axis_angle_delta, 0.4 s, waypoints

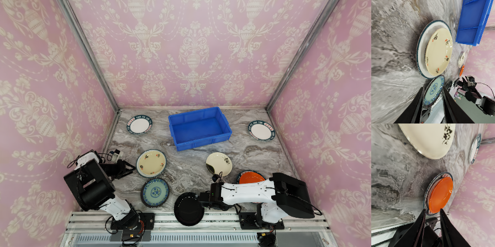R 119 -197 75, 45 -55 -71, 46 -54 71, 28. L 224 339 78, 27 -69 -67, 22 -64 74, 34. Camera -115 51 893, 63 0 -78, 0 -100 0

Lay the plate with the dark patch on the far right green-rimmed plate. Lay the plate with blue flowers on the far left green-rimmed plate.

right position: 4.6 5.8 1.0; rotation: 0.01 0.03 1.00 14.7; gripper: 3.4
left position: -8.4 -2.6 -0.5; rotation: 0.20 0.18 -0.96 14.1; gripper: 3.5
